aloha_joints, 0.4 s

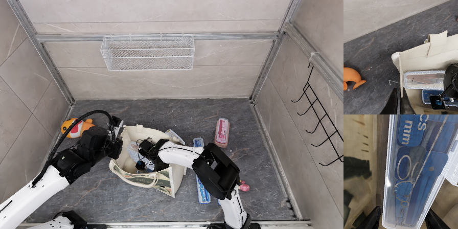R joints 52 115 79 -55 -4 -21, 212 -11 24, -8 3 -100, 95 -30 -8, 62. L joints -33 60 52 -30 -13 0, 295 153 235, 76 -24 -60, -39 -91 -13, 3. Camera -130 -61 886, 65 0 -76, 0 -100 -1
[-0.574, 1.039, 0.912, -0.530, -0.224, -0.002, 0.03, 0.906, 2.010, 1.371, -0.955, -0.078, -0.362, 0.67]

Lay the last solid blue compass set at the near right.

[-0.574, 1.039, 0.912, -0.530, -0.224, -0.002, 0.00, 0.940, 2.008, 1.362, -0.940, -0.006, -0.328, 0.59]
